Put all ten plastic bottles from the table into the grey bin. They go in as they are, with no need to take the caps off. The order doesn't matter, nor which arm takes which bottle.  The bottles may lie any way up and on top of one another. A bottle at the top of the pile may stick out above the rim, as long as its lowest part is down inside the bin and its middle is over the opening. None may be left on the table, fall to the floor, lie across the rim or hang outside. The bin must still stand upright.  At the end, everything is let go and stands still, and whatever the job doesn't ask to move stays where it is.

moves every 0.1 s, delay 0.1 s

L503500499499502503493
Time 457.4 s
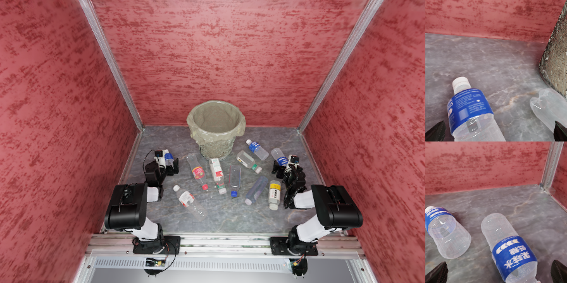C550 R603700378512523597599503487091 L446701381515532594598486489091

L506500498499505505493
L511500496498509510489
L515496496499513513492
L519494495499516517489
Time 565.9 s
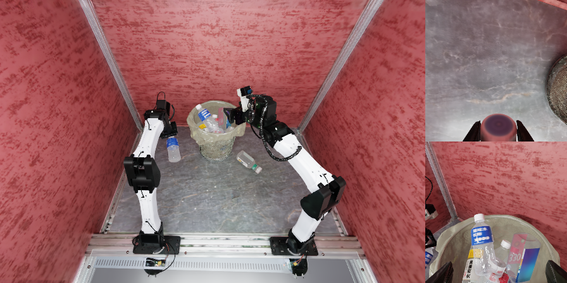C550 R526624401445523580583503556081 L448678406501591542597488523029

R517526493485498491508 L522438500518507498490
R521528492484498491500 L525435499519507498490
R517522494487499492500 L522442499517506498490
R517523493487499493500 L522439499518507498490
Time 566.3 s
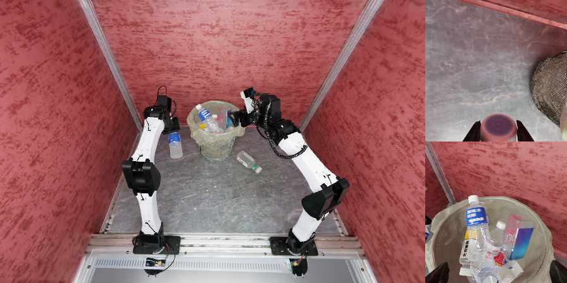C550 R532629399447535577583504556088 L453668406504586550597485517029

R517524491487498493500 L522437499519507497490
R520528491485498492500 L525432499521508497490
R517523493488498493500 L521441497519507498490
R516522492488498494500 L522437497520507498490
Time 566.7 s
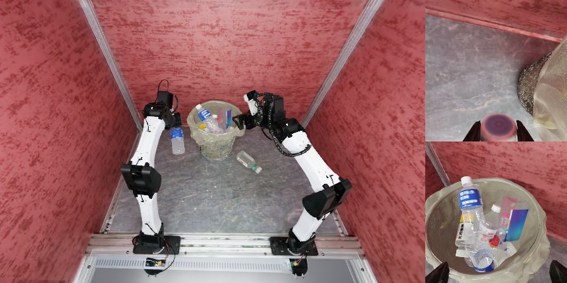C550 R537634397449546573583505555088 L458658406507581558598483511029

R516526491487497494500 L523433498522507497490
R520529490486497493500 L526429499524507497490
R516523492489498494500 L522438498521506497490
R514524491489498495500 L522434497522507497490
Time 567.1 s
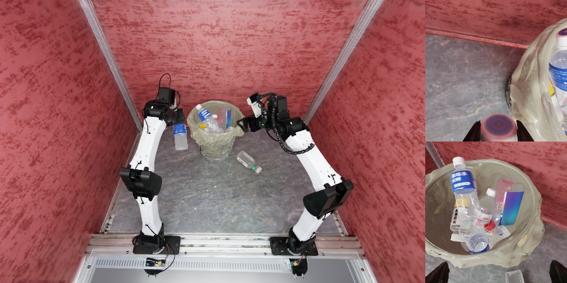C550 R543639396451554568583506555088 L464649406512574566598481504029

R515525490488497495500 L522430497524507497490
R518530489486497495500 L526424497526508496490
R516527491488498495500 L522433495523507497490
R514530490487497495500 L522429495524507496490
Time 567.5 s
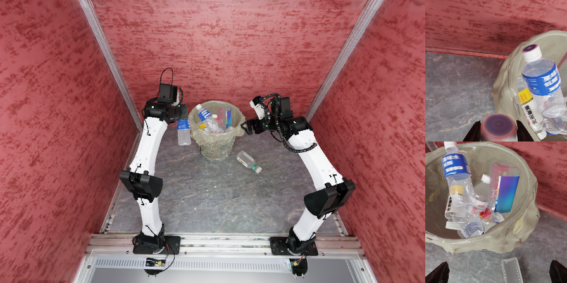C550 R548643394452560564583507555088 L469639407516566573598479497029

R514534489486496495500 L523428494525507496490
R517539488485496495500 L527422494527508496490
R520544488484497495500 L531420494528508496490
R513538489486497496500 L522431493524506496490
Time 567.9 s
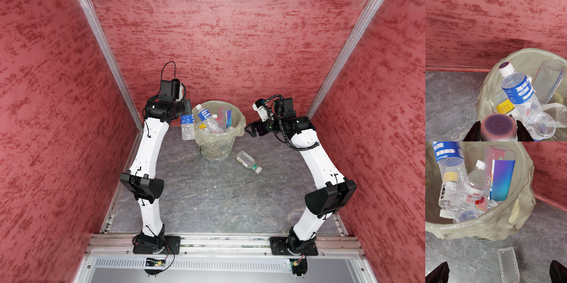C550 R552648393454565560583507556088 L475628407521556580597479489029

R511536488486497496500 L521434495524506496490
R511533488487496496500 L520441497523506497490
R515542488485496496500 L526434497526507496490
R518549488483496495500 L533429498529508496490
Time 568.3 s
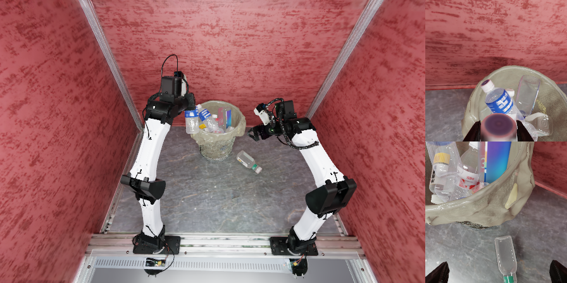C550 R556654391455570555582508557088 L481618407527544586596479481029

R515546488484497496500 L529435499527507496490
R513550488483496496500 L530439502527506496490
R513556488482495496500 L531445506526506497490
R515563488480495495500 L537451510526507497490
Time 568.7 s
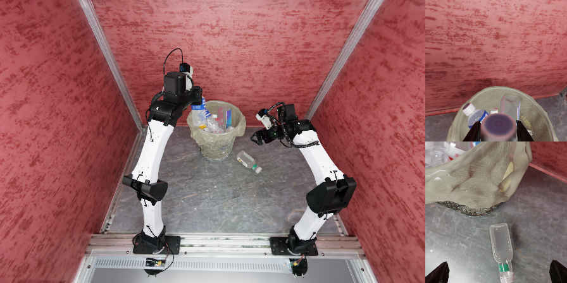C550 R561662390457576549582509557088 L490606407534528590594481471029

R515568488479495495500 L541455511526507498490
R512571489479495495500 L540462510525507498490
R509571488480494495500 L538465508524507499490
R506564489482494496500 L532469506522506499490
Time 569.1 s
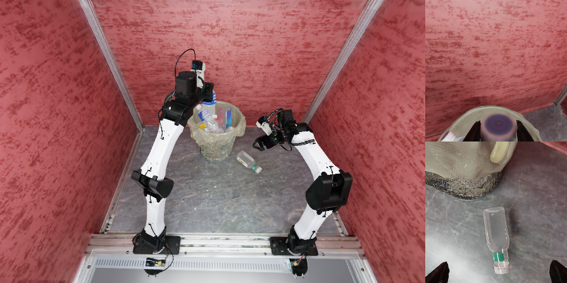C550 R565675389460583540580510559088 L502603411540515590591487461029

R504559491484494496500 L529474506520505499490
R502552493485495496500 L526481505517504499490
R501549493486496496500 L525484504516504499490
R500546492487496496500 L521483502514504498490
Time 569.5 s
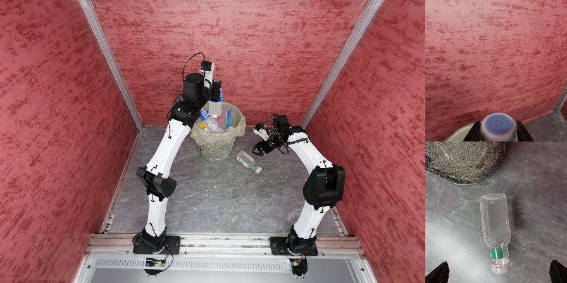C550 R566686388462587532578512561088 L510603414544507589590493456029

R500543491487497495500 L518481501514504498490
R499540492487497495500 L516480500513503498490
R497539491487497495500 L516482498512503498490
R495537491488496495500 L517483498512504498490
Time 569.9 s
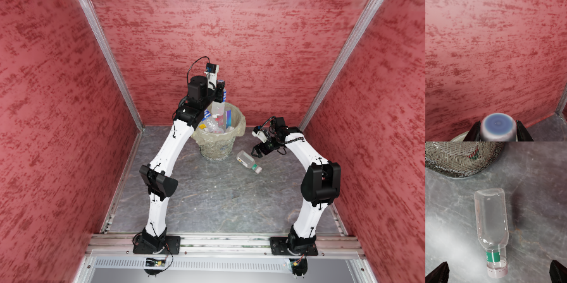C550 R566692389464589528578512562088 L513604417546503589589496454029

R495534491489497496500 L517485497511504498490
R497529492490497496500 L514484497510503498490
R497529492489498496500 L513484497510503498490
R497530491489497496500 L513483497510503497490
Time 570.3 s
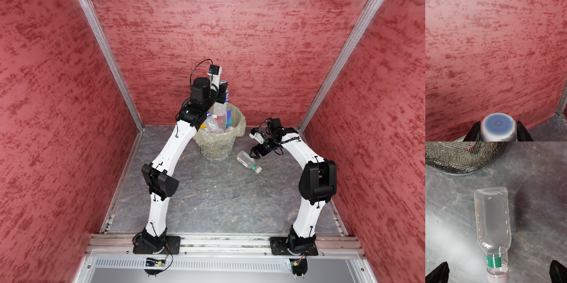C550 R565695389465590526576511563088 L516605418547502588588498453029

R497528491489498497500 L512483496510503497490
R497526492490498497500 L512484496510503497490
R496525493490498497500 L513485496509503498490
R497524493490498497500 L511483495509503498490
